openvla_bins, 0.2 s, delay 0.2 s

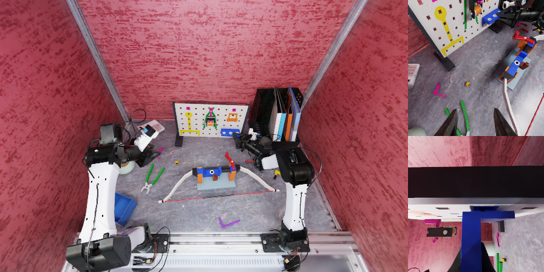R 175 -3 974, -75 -53 40, -3 62 78, 14. L -203 60 702, 53 -1 85, 71 56 -43, 44. Camera 879, 2 -63 -77

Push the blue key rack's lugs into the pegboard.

128 128 128 128 128 128 0 128 128 128 128 128 128 115
